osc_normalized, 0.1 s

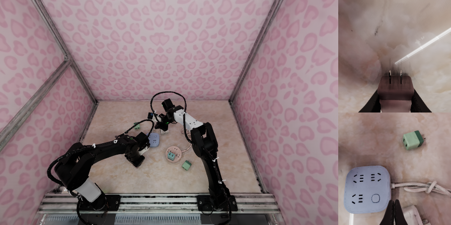R 423 30 88, 4 64 -77, 100 -7 -1, 0. L 208 140 23, -2 2 -100, -59 -81 -1, 39. Camera -114 -64 891, 64 1 -77, 0 -100 -1

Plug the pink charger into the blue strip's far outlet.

[0.000, 0.000, 0.000, 0.000, 0.000, 0.000, 1.00, 0.000, 0.000, 0.000, 0.003, 0.007, -0.249, 1.00]
